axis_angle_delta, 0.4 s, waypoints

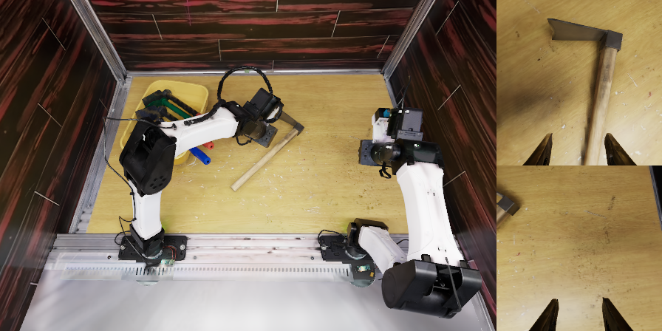R 231 -333 175, 54 -5 -84, -8 -100 1, 39. L 349 -41 104, 43 -31 -85, -58 -82 1, 50. Camera -169 -1 829, 48 2 -88, 0 -100 -2

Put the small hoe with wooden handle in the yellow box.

right position: 0.5 0.0 0.4; rotation: 0.11 -0.95 0.29 1.3; gripper: 4.1
left position: -0.4 -3.0 -1.9; rotation: -0.13 -0.20 -0.97 7.3; gripper: 5.6
